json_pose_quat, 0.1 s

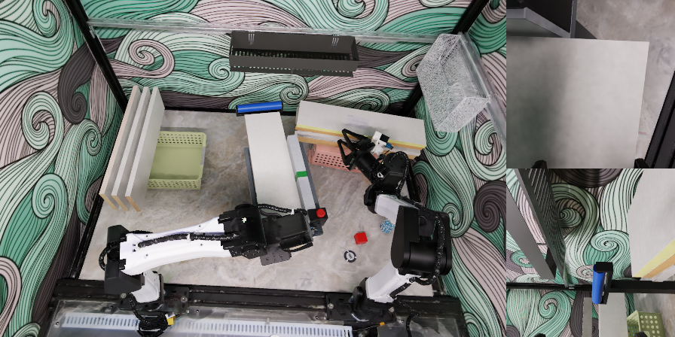R 461 -245 239, 83 56 2, 3 0 -100, 51. L 120 -40 259, 33 -29 -90, -93 -27 -25, 50. Camera -122 28 1000, 51 0 -86, 4 -100 2
{"right": {"position": [0.461, -0.245, 0.239], "rotation": [0.630, -0.620, 0.322, -0.338], "gripper": 0.051}, "left": {"position": [0.120, -0.040, 0.259], "rotation": [0.013, 0.764, -0.605, 0.224], "gripper": 0.050}}

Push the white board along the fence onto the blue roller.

{"right": {"position": [0.464, -0.210, 0.233], "rotation": [0.660, -0.666, 0.250, -0.242], "gripper": 0.052}, "left": {"position": [0.156, -0.038, 0.265], "rotation": [0.019, 0.754, -0.613, 0.235]}}
